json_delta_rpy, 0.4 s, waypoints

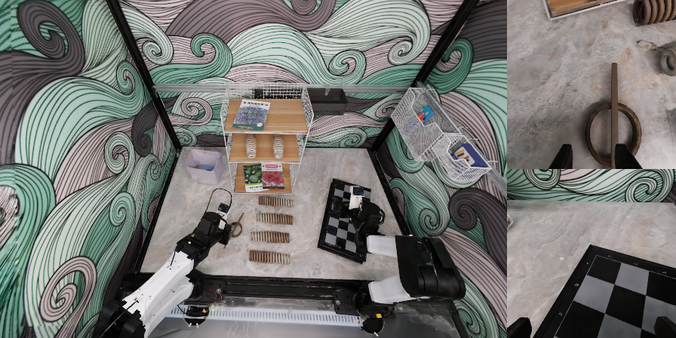R 386 -288 94, 93 8 -36, 9 -100 0, 92. L 231 219 75, 66 -22 -72, -30 -95 2, 31. Camera -101 60 897, 61 7 -79, 8 -100 -2

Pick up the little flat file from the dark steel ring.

{"left": {"position": {"x": -61.1, "y": -3.1, "z": -8.1}, "rotation": {"roll": 4.1, "pitch": 8.8, "yaw": -2.0}, "grip": 0.33}}
